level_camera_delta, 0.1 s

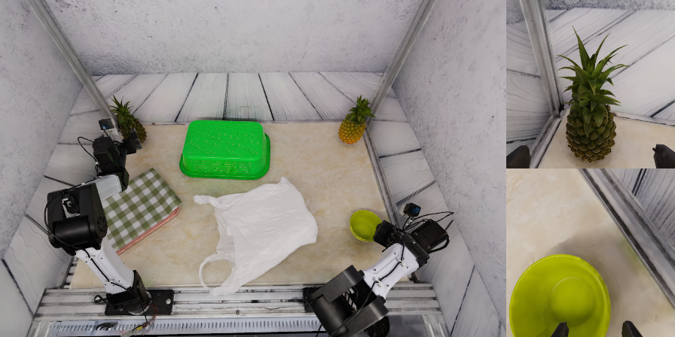R 422 822 302, 17 77 61, 87 17 -46, 41. L -490 738 643, -24 16 96, 97 -1 24, 88. Camera 923, 0 83 55, 100 0 0

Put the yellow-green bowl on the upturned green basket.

R505525507500500500501 L489504542500501500501
